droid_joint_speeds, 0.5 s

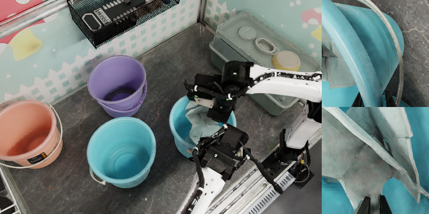R joints 39 93 88 -85 6 14, 234 -143 171, 7 -9 -99, 42 -90 11, 9. L joints -72 87 74 -49 -18 61, 170 -28 170, 45 -33 -83, -67 50 -55, 17. Camera 7 286 962, 41 -32 -86, -62 -79 0

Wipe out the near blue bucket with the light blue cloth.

[0.15, -0.03, -0.33, 0.27, 0.01, 0.15, 1.00, 0.00, 0.00, 0.00, 0.00, 0.00, 0.00, 0.97]
